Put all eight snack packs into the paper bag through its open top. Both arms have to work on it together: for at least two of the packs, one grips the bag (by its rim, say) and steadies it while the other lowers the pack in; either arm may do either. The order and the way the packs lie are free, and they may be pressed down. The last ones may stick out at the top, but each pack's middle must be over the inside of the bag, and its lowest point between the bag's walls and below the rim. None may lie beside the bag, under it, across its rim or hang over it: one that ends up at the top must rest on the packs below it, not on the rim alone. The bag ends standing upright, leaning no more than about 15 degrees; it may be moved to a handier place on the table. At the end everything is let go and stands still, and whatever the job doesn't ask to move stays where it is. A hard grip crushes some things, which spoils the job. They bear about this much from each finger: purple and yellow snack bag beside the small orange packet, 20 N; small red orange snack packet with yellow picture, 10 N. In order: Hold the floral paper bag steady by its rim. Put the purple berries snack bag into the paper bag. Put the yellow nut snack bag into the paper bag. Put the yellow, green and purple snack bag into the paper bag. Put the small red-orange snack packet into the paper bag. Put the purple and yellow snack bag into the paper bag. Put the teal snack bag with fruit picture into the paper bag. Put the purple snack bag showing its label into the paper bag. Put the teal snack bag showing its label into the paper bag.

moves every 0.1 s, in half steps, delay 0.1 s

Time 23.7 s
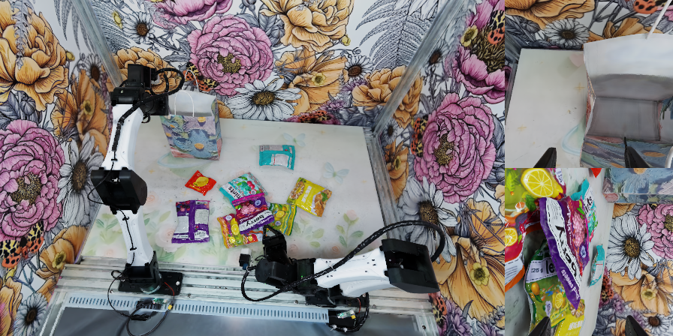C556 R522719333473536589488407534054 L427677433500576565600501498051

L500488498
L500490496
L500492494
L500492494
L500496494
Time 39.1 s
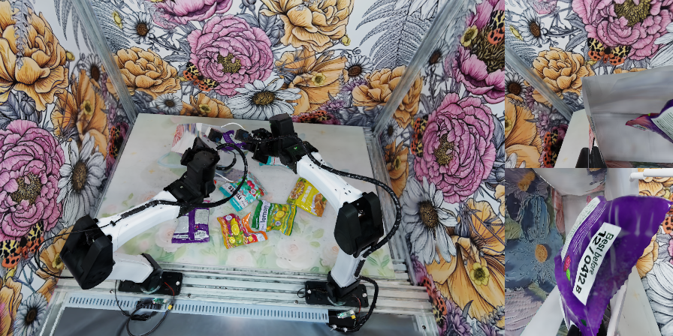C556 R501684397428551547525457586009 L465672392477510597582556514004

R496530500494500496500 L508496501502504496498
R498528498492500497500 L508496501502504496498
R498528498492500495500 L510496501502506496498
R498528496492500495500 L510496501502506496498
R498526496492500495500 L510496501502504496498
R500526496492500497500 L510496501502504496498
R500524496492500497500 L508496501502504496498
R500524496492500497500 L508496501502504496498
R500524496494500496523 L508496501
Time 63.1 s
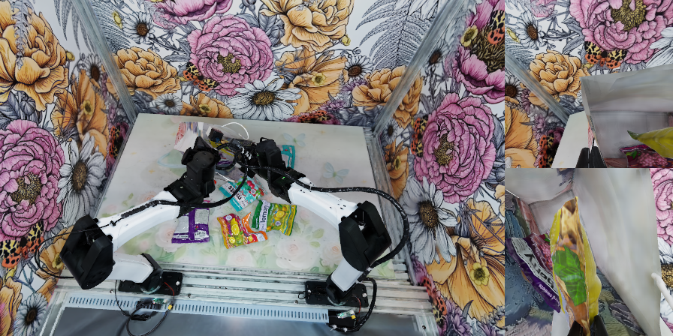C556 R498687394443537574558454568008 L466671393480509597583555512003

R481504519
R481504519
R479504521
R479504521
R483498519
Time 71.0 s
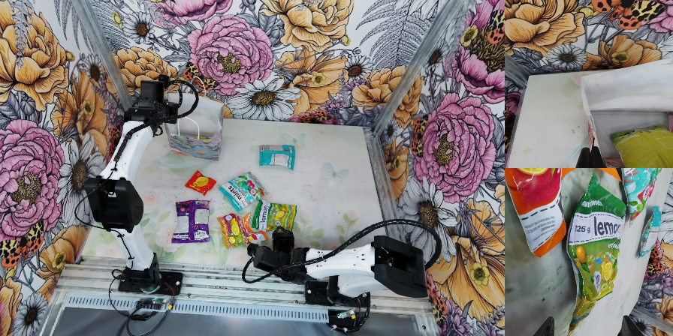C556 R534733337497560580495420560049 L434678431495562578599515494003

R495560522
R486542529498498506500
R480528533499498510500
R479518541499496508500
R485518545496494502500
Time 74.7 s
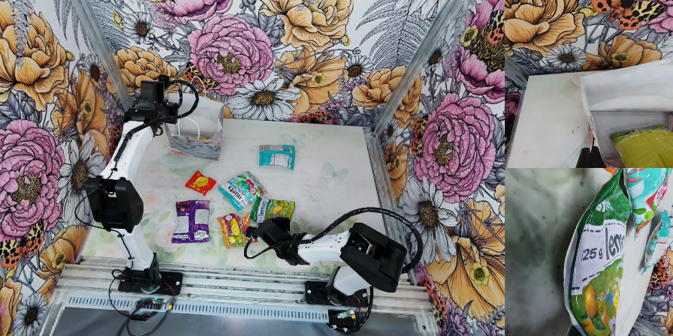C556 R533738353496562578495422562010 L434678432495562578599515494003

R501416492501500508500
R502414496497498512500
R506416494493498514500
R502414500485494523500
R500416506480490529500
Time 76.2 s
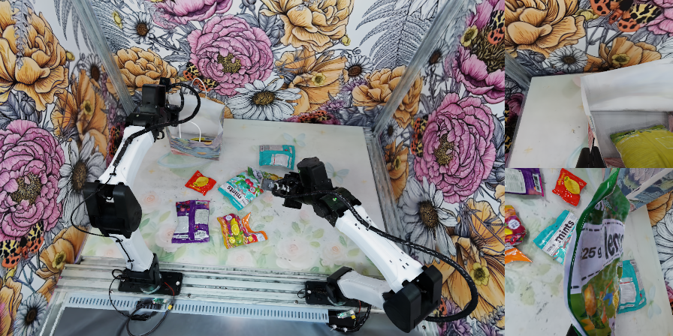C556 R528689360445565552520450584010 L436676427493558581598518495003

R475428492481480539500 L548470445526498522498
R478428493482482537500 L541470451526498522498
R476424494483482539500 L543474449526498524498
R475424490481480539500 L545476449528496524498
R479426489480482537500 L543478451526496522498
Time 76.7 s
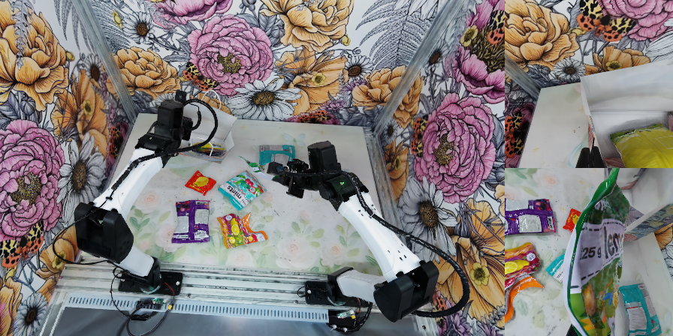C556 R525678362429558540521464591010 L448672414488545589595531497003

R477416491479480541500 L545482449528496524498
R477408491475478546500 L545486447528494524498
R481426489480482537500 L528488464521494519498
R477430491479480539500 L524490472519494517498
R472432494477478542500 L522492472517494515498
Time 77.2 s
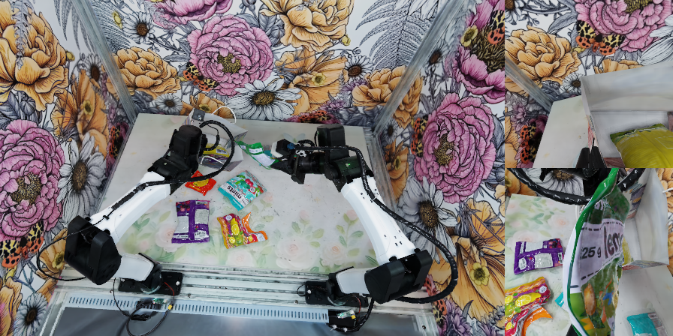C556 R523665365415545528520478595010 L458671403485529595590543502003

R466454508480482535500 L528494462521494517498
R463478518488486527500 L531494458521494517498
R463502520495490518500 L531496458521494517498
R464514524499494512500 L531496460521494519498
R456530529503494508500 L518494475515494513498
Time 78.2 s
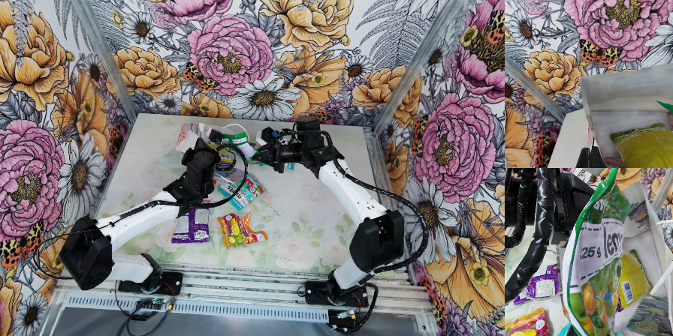C556 R508673378408535516514491599010 L467672392482512598583555509003

R459532547512506493500 L498490502
R464522538510504495500 L500490502
R464514538512504493500 L502492502
R470500536514506495500 L504496502
R470494534516506495500 L504498502
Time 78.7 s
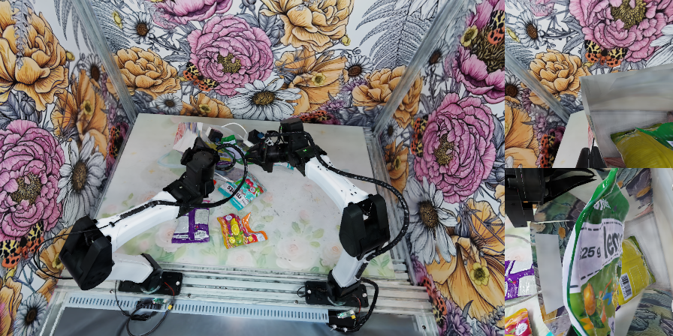C556 R501683385410540518515490598010 L466671392479510597582556512003

R477492524514504497500 L504498502
R479494521512502497500 L504500502
R481494521510502497500 L504500502
R481492521510502497500 L504498502
R483494515508502497500 L502496500
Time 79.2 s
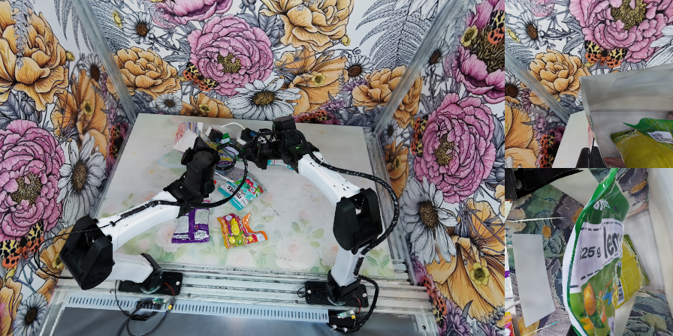C556 R498686389412543521516486598010 L466671393479510597582555512003

R485496513508502497500 L502496500
R485496511508502497500 L502496500
R485496513506502498500 L502496500
R487492511506502498500 L502496500
R490488507506500500500 L500496500
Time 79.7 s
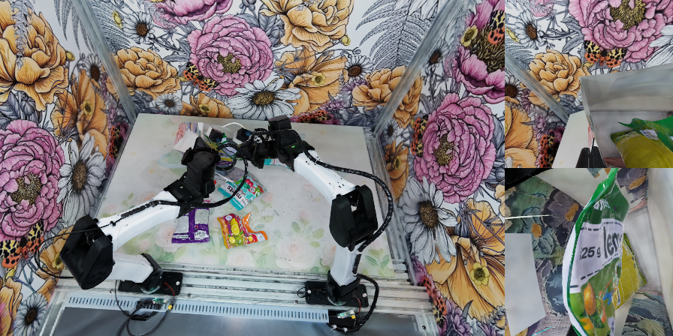C556 R496688391414545522517485597010 L466672393480510597582556512003

R494486502 L500496500
R494486500 L500496500
R494486500 L500496500
R494486500
R494488500
R496492500
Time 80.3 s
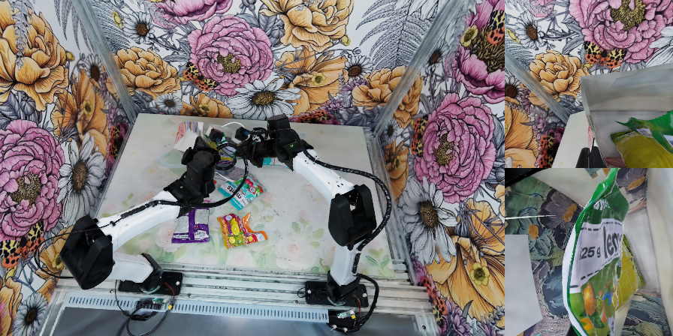C556 R495687392414545523517483597010 L466671393480510597583555512003

R498494500
R500496502
R500496502
R500496502
R500496502
R500496502
R500496502
R500496502
R500496500
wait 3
R500498500500502500522
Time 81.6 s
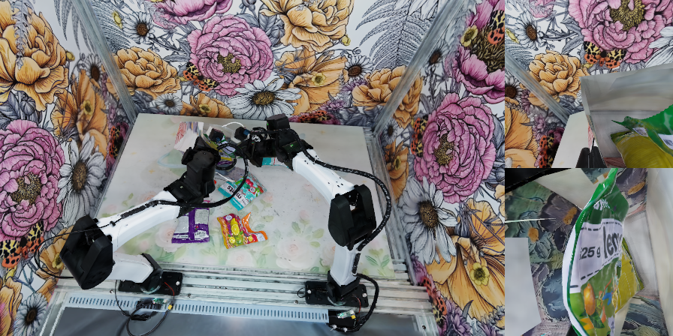C556 R494686392414545523517482597010 L466671393480510598583555511003

R500498500500500500522
R502500498500500500513
R502506496 L498494500
R504510494 L498492500504498496498
R504510494 L498492500504498496498
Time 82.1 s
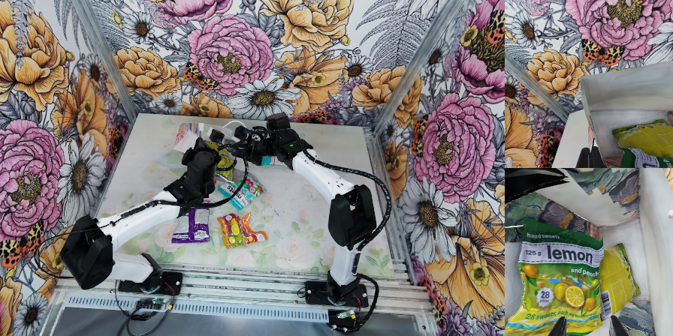C556 R494685393413543524517480597031 L466672392480511597582557510003

R525496478494502496500 L498492502504498496498
R546482463492504497500 L498492500504498496498
R557474454492504497500 L498492500
R547502447482512495515 L500492500
R532544442469520492515 L498492500
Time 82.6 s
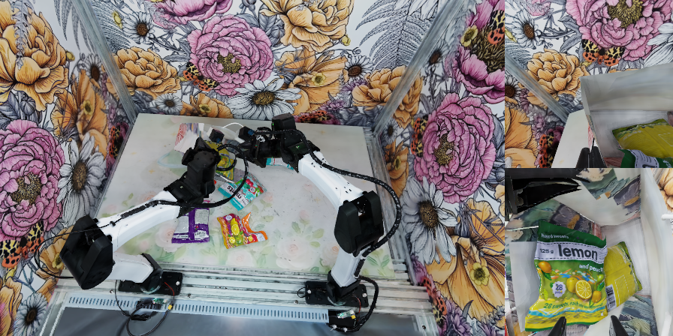C556 R499680388414544525518480596034 L466672393480511597582556510003

R517566453465518490508 L498494500
R505576460461522489512 L481492523493500492498
R503572462463526488512 L463490547485500485498
R505566462465526490506 L459490553481502485498
R505564460467528490513 L456508559473504484498
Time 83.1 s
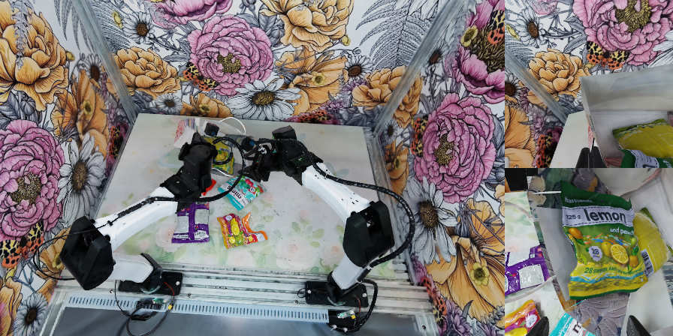C556 R501690378419553525527496596056 L462667396478511597586550513003

R503564462467530490513 L466536560463510486498
R504560468469528492506 L478554556461512489498
R494566472469528490513 L476560556459512489498
R489574479469532490513 L474558556459512485498
R485572481473530490507 L473550552463512484498
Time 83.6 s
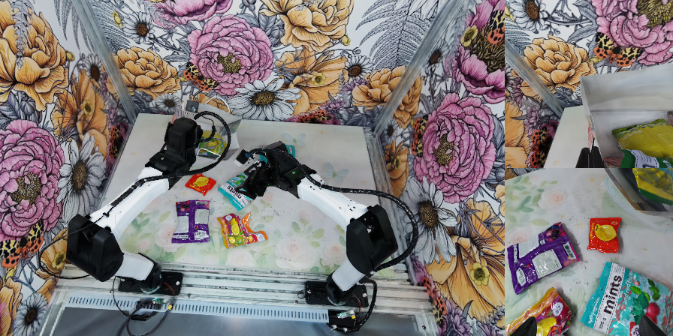C556 R499701370426562525540511591078 L452665408479525595591541509003

R474582496477526485509 L471548548465510482498
R463586514481524483509 L477550544467512482498
R454594525483524481505 L477554548465512480498
R464568524487520487500 L486552533469510484498
R458546535497516490500 L488554527471510484498
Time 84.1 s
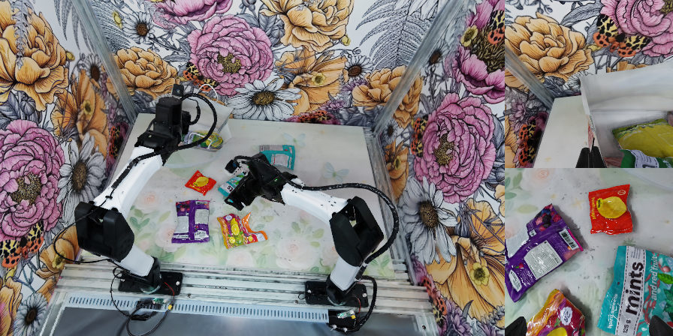C556 R492715368436573524551518584089 L443667419483540590595532503003

R453538547501512490500 L489554523471510486498
R439546554503510488500 L486552531471510484498
R454548539501508490500 L490548525475508486498
R458552537501506488500 L491550519475506488498
R457550545503506486500 L493552513475508488498
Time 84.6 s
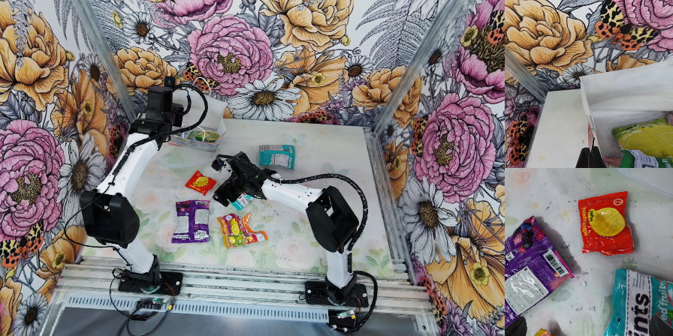C556 R482722375440575527555514582089 L438669426487548586597526500003

R442548556507504486500 L493550516475508486498
R458548539505502486500 L493548513477506487498
R464558532503502482500 L493550511477506487498
R464560534503500480500 L495552510477506487498
R457558543505500482500 L495552512477508485498
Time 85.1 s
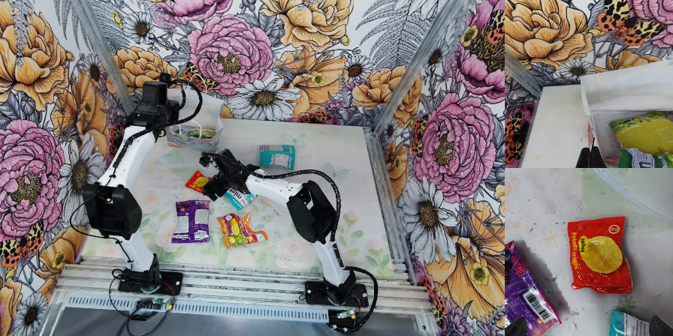C556 R470726384443576532556508582089 L435671430489554584598522499003

R466560532503500480500 L495552510477506487498
R489554515499500482500 L493554513475506486498
R504546502497500484500 L491556513473506484498
R514538497495500488500 L493558513473508484498
R510534497495500490500 L496556502475506486498
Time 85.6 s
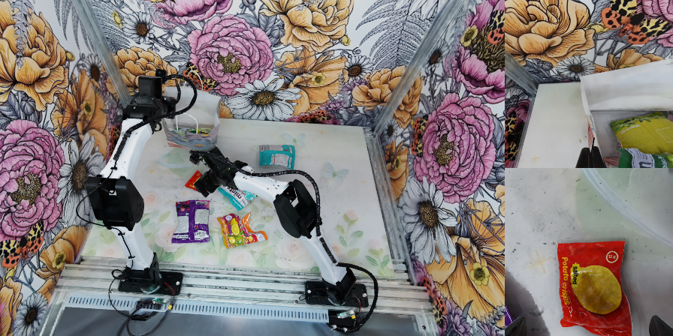C556 R464730390447577534556502583089 L431673435492558581599517498003

R508534499495502490500 L502558498475508488498
R508532499495502492500 L506556496477508487498
R508530499497502492500 L504554500477508485498
R506522498498500494500 L500554502477506485498
R504514500 L498554502477506485498
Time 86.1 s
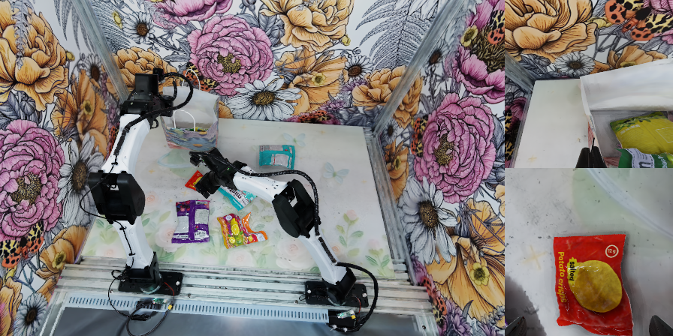C556 R464733390449579533556501583089 L429676438494562578599514497003

R502506500 L500554500477506485498
L505554492477508487498
L509550487479508489498
L513548485479508489498
L513546487481506489498
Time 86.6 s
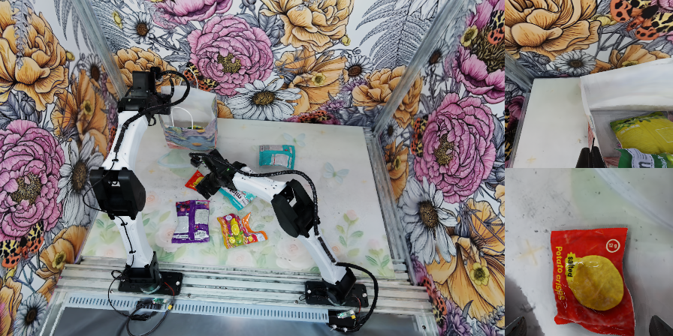C556 R465734389450581533556501583089 L427677440495564577599512497003

L513546487481506489498
L511546489481506491498
L509542489483506491498
L507532489488504495498
L503516492494502496498
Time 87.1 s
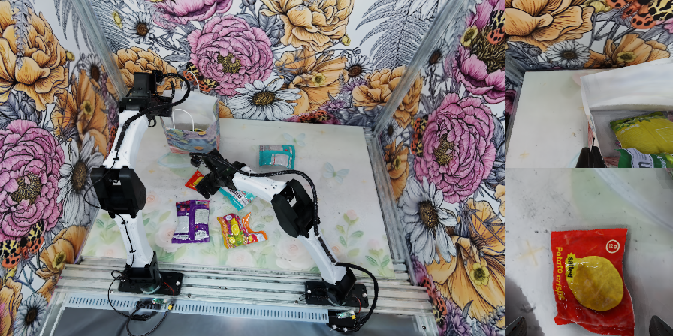C556 R465734390450580533556501583089 L428681439498568573599508494003

L504508494
L502506496
L502504498
L500504498
L500504498
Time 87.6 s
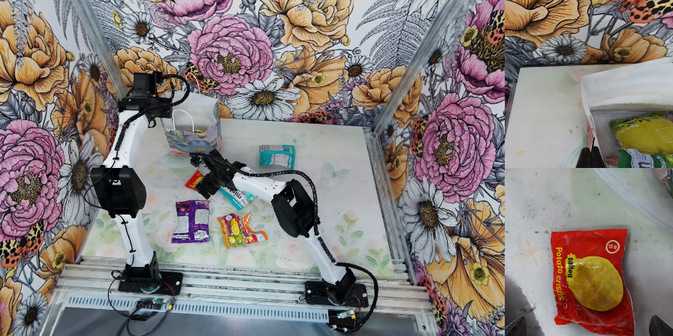C556 R465734390450580533556501583089 L429682438500569572600507493003

L500504498
hold
hold
hold
hold
hold
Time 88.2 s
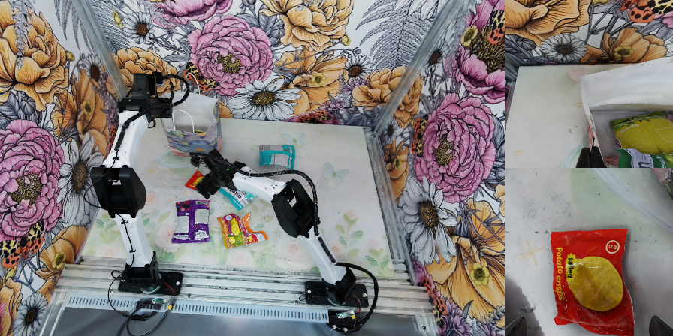C556 R465734390450580533556501583089 L429682438500569572600506494003

hold
R496504502
R490508503
R488512505
R488520507
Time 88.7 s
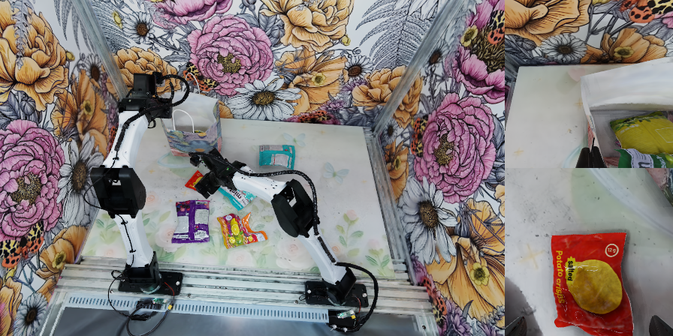C556 R464733390450580533556501583089 L429682438500569572600506494003

R488524505
R490522503
R492520501498498498500
R492520499
R490522499
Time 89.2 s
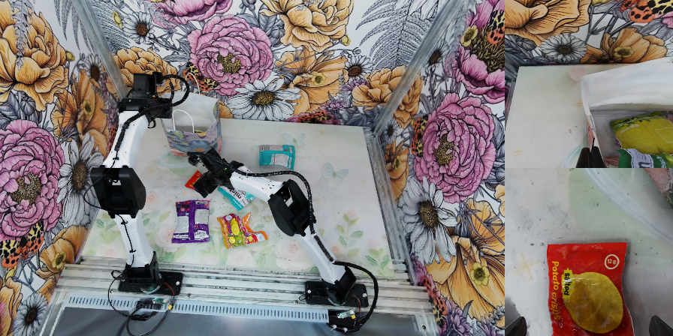C556 R462735392449579534556501583089 L429682438500569572600506494003

R488524499
R490524497
R492524497
R492524495
R490526495
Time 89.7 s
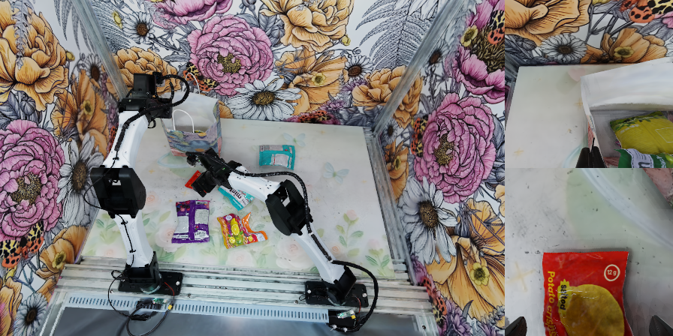C556 R460737394449579534556501583089 L429682438500569572600506494003

R491524493
R493526492496498496500
R493528492496498496500
R492528497
R492526495
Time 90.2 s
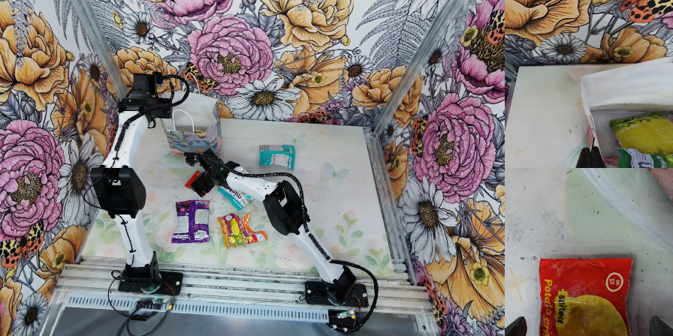C556 R458740395449579534556501583089 L429682438500569572600506494003

R491526493
R491526493
R492528495
R493526492
R497520490
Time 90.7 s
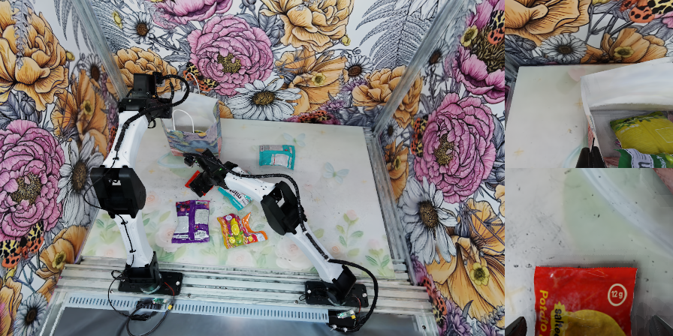C556 R457742396449579534556501583089 L429682438500569572600506494003

R499514488
R497510490498498498495
R497510490498498498495
R497510490498498498495
R497510490498498498495
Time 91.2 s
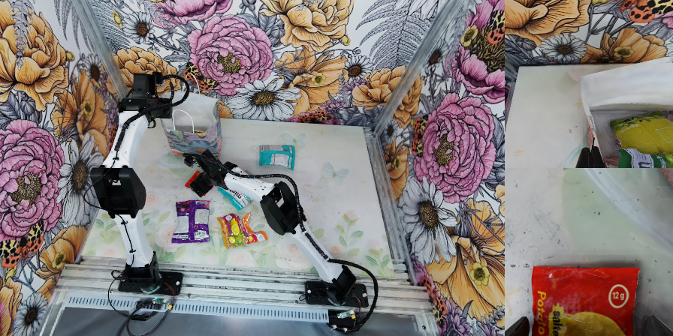C556 R457743396449579533556501583085 L429682438500569572600506494003

R497510490498498498495
R497510490498498498495
R499510492498498498495
R502510496498500498495
R504510498498500498495
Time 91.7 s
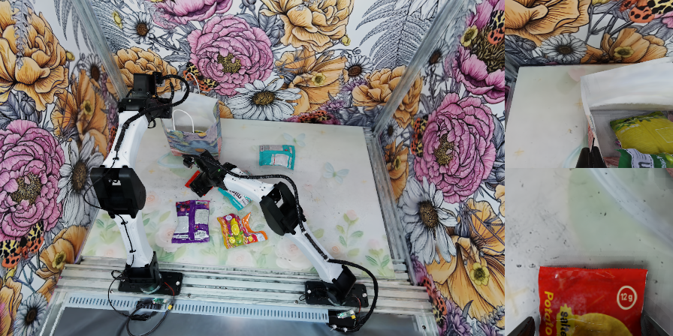C556 R456743395449579533555501584076 L429682438500569572600506493003

R504508498498500498495
R504506498498500498495
R504504500498500498495
R504504500498500498495
R504504500498500498495
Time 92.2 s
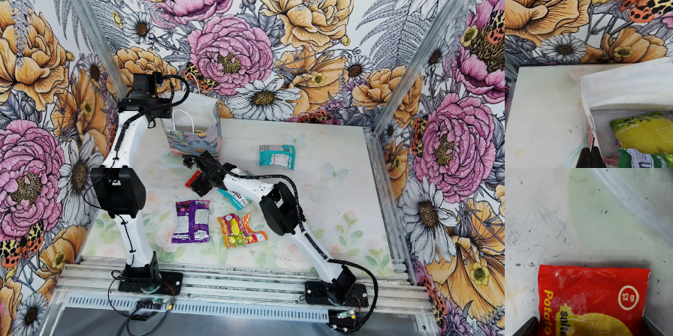C556 R456743395449580533555501584071 L429682438500569572600506493003

R502504500498500498509
R502504500
R504504500
R502504500
R502504498
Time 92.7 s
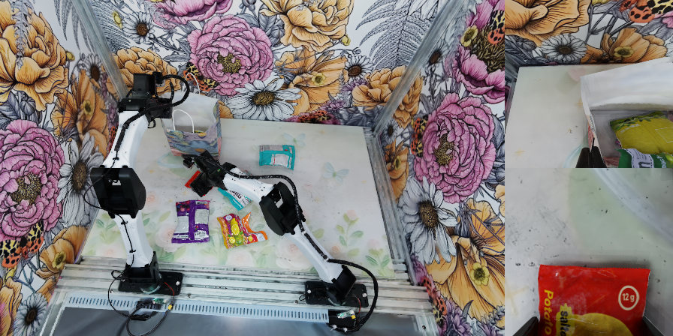C556 R456743395449580532555501584071 L429682438500569572600506493003

R502504498
R502504498
R502504498
R502504498
R502504498
R502504498
R502504498
R502504498
R502504498
R502504498
R502504498
R502504498
hold
hold
R500500500
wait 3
R512474493
R523446484
R527440482
R536420476500502504500
R539398479503504510500
R535384486505506514500
R536370492506510524500
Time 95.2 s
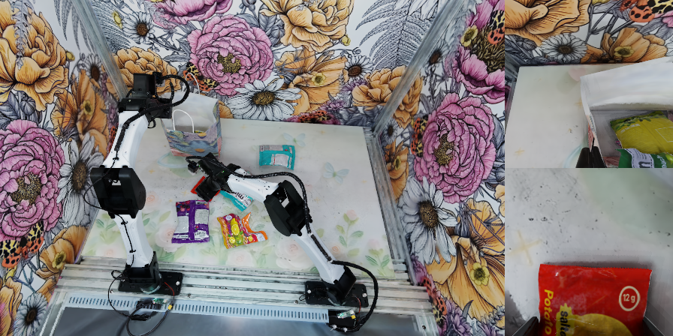C556 R464742387454585526554504584071 L429682438500569572600506493003

R542366493504514532500
R547368489502518538500
R520378507506514536500
R514380507509516540500
R520384499507516542500
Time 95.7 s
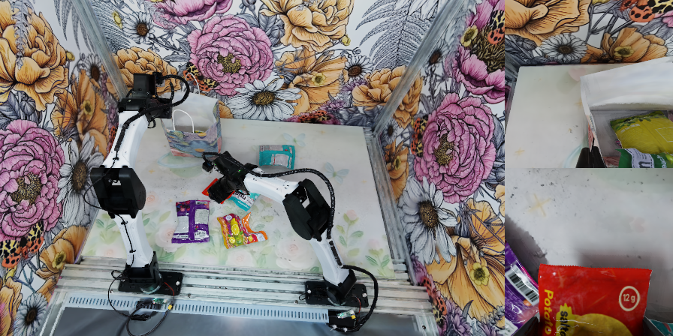C556 R476733381451584523559513580071 L429682438500569572600507493003

R541388483501518542500
R524386500506516538500
R520378505509516542500 L513488485506500506498
R524382498507516542500 L526478468513500511498
R543390483501518542500 L537466455519500515498
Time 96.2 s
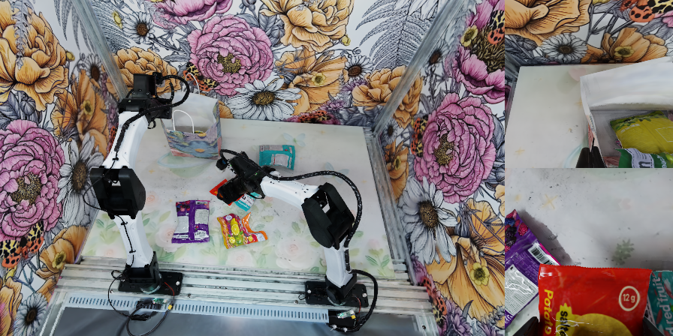C556 R486726375443579522564526573071 L429682437499569573600507494003

R526394496504516536500 L532472470515502513498
R524388498504516538500 L536474474517502513498
R528388494505518540500 L538476475521502513498
R543390485501520540500 L546472469525502514498
R545378489499526542500 L556470460527502516498
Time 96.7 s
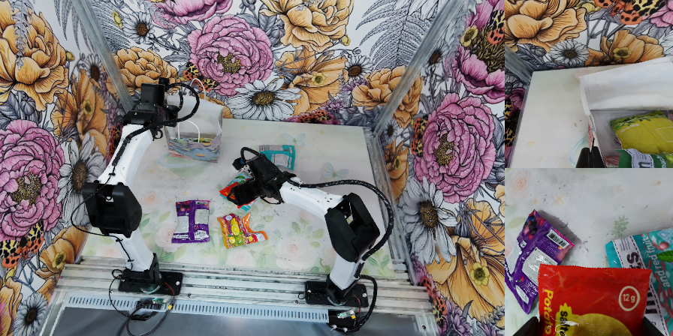C556 R496718369436574522567540563071 L435676426492561579598519495003

R540366493499528544500 L557470456529502518498
R528378496499524538500 L550476463527502514498
R524380498496526536500 L552478463527502516498
R524384500494528534500 L554480460527500516498
R522396501494526530500 L550482467527500514498
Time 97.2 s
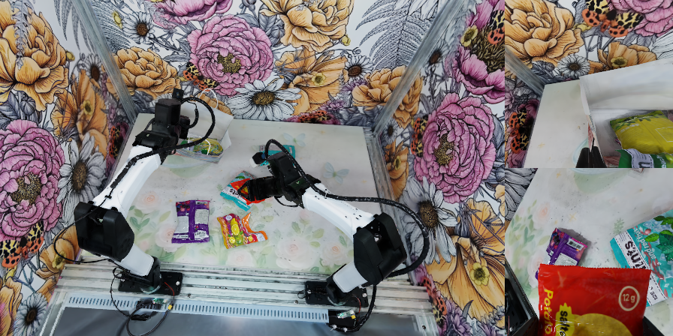C556 R505703366429564528568555548071 L445672415486547587595532497003

R518384505492530531500 L548486467527500514498
R513374511490534531500 L546488465527500512498
R507380514496530526500 L538490475523500511498
R504364524500532528500 L535492480521498509498
R504360528498538526500 L533494482518498507498
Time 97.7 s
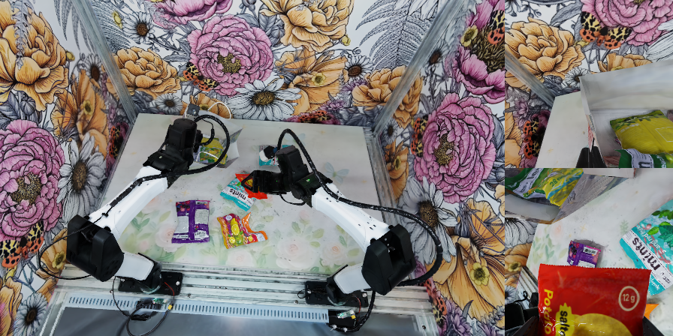C556 R508692366427561532568567528071 L454670405483533593590543501003

R504370528500534524500 L525494486518498505498
R504368530500538524500 L525496484518498505498
R506374530493540522500 L529496482518498505498
R504386526495536520500 L525496486516498503498
R492414535499530518500 L527496482518498505498
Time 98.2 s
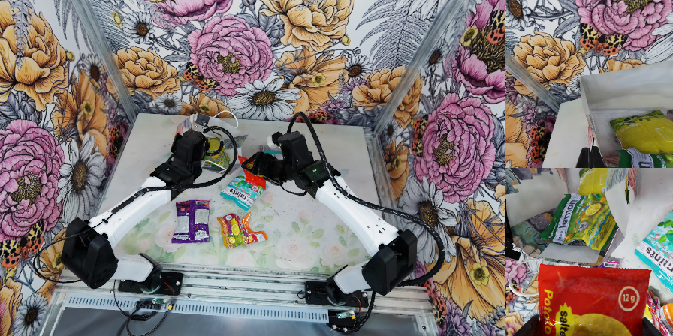C556 R508676370429557541565575509071 L459671399482525595587549504003

R483448541499528516500 L531498478520498507498
R477472548501522512500 L536500470522498507498
R475476548509516511500 L538500467523498509498
R471472550515512513500 L525498482518498503498
R466468554521508517500 L514494495514498499498
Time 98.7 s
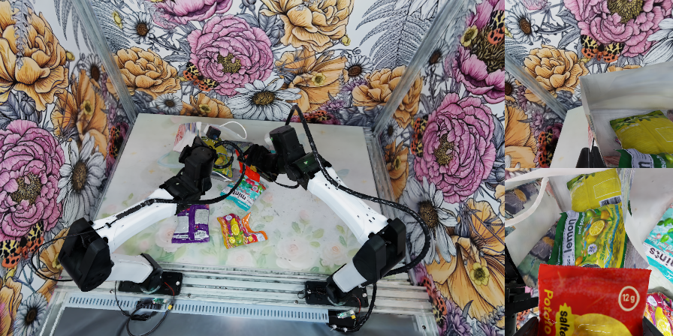C556 R505679376433561542565576494071 L465672393481514597582556508003

R456476563523506519500 L506492504510498495498
R452484567523506519500 L504492506508498493498
R460476557521506519500 L503492508507498491498
R459474553521506519500 L503492508507498491498
R461466549519508521500 L505492508507498491498
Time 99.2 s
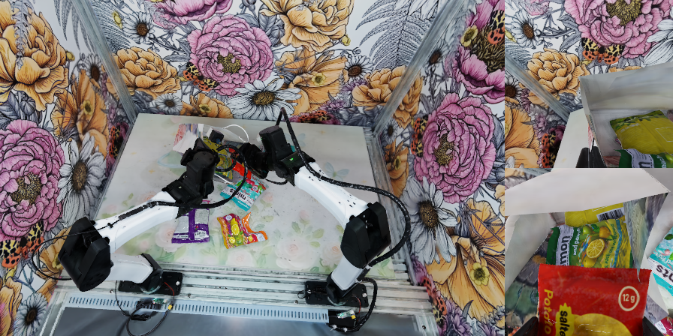C556 R498687384432560542564577493071 L466672392480512597581558509003

R461466547519506521500 L506490506507500491498
R465462542519506519500 L506490506507500491498
R468454538519506519500 L506490504506502494498
R470444534519506519500 L504488502506502494498
R470440532519506519500 L502488502504502494498
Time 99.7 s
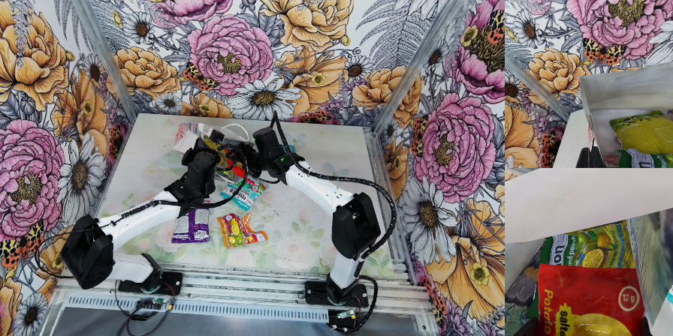C556 R494694389432559543562578491071 L466673392479511597581557511003

R472438532519506517500 L502488500504502494498
R474438534519506517500 L504488500504502494498
R478440536519506517500 L504488500504502494498
R478444536517506517500 L504488500504502494498
R482444533517506515500 L502488500504502494498
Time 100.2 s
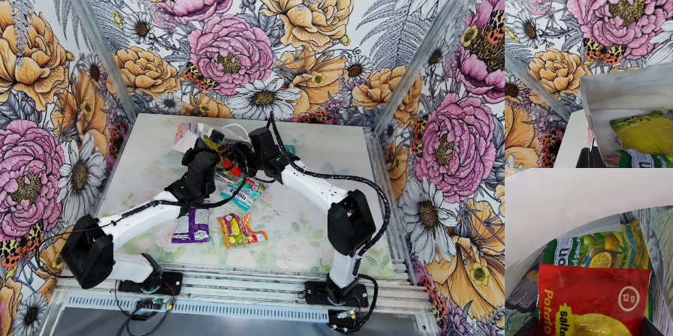C556 R490694391430557543559580491071 L466673392479511597581557511003

R486444529517506513500 L502488500504502494498
R490446527517506511500 L504488500504502494498
R492446525517506511500 L504490500504502494498
R492446525517506511500 L504490500504502494498
R494448524517506511500 L504490500504502496498
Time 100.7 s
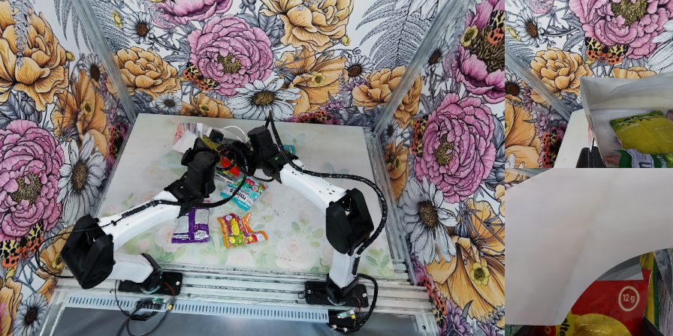C556 R489694392429556543558581491071 L466672393478511597582557512003

R493450522517506511500 L504490500
R495460516513504509500 L500492500
R497470510508504505500 L498496498
R500478504506502504500 L496498498
R500486502 L496500498
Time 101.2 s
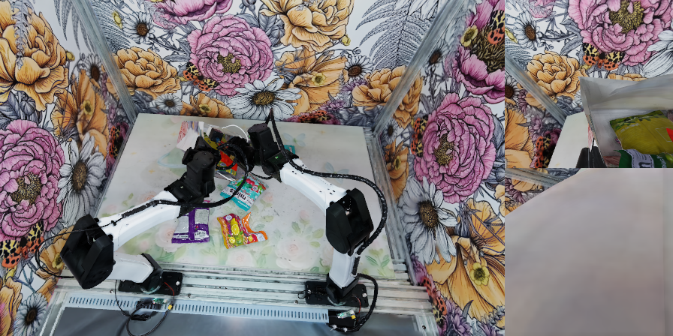C556 R488689394428551547555583494071 L467671393481509598584553511003

R502492498 L496500498498498504498
R502494496 L496502498496498504498
R502496496 L496502498496498504498
R502496496 L496502498496498506498
R502496496 L496504498
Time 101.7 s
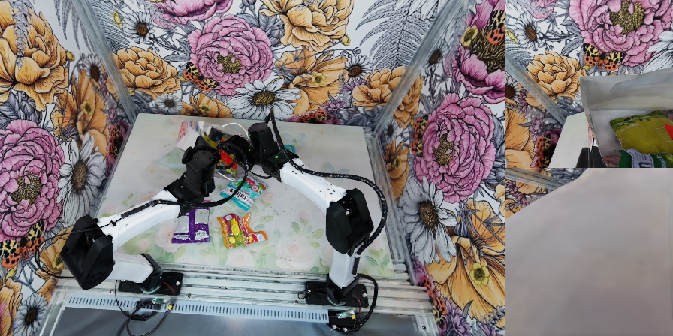C556 R488688395428549548554584495071 L467671393481509598584553512003

R502496496 L496504498
R502496496 L498504498
R502496496 L500506500
R502496496 L500504500
R502498496
